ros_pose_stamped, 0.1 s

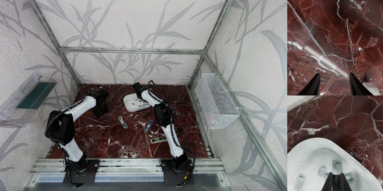R 520 -115 64, 49 -28 -82, -52 -85 -2, 12. L 327 230 96, 10 11 -99, 63 -78 -3, 50. Camera -130 -64 901, 63 -2 -78, -1 -100 3
right_pose: {position: {x: 0.5198, y: -0.1145, z: 0.0640}, orientation: {x: 0.918, y: -0.261, z: 0.290, w: 0.072}}
right_gripper: {position: 0.0118}
left_pose: {position: {x: 0.3267, y: 0.2303, z: 0.0961}, orientation: {x: -0.940, y: -0.333, z: -0.067, w: 0.037}}
left_gripper: {position: 0.0499}

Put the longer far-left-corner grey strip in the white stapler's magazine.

right_pose: {position: {x: 0.4910, y: -0.0819, z: 0.0945}, orientation: {x: 0.934, y: -0.180, z: 0.306, w: 0.026}}
right_gripper: {position: 0.0080}
left_pose: {position: {x: 0.3269, y: 0.2302, z: 0.0963}, orientation: {x: -0.940, y: -0.333, z: -0.067, w: 0.037}}
left_gripper: {position: 0.0501}
